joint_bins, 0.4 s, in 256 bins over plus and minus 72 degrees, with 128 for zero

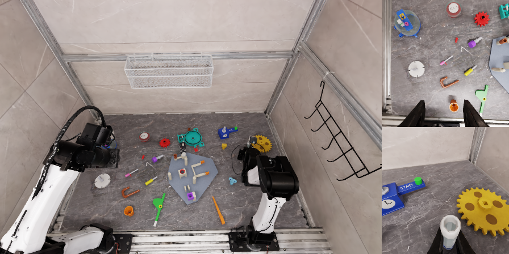R joints -4 109 30 61 10 4, 436 -366 61, 91 -25 -33, -26 -97 -1, 17. L joints -17 71 87 -82 -10 -14, 248 258 281, 44 5 -89, -1 -100 -5, 45. Camera -104 -50 896, 64 0 -77, -2 -100 -1

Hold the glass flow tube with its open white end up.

128 134 128 134 128 128 7 128 128 128 128 128 128 124
